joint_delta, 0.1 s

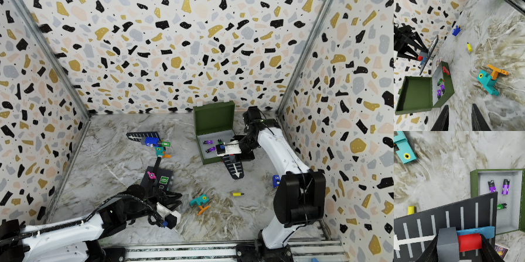R joints 6 96 82 -66 -19 -94, 336 -220 173, 16 33 -93, 96 15 22, 47. L joints -54 64 19 21 13 66, 166 8 151, 34 -86 -38, -57 13 -81, 24. Camera -119 -55 884, 64 -2 -77, -3 -100 0

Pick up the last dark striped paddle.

R564482469481471477490 L514461495473539601499
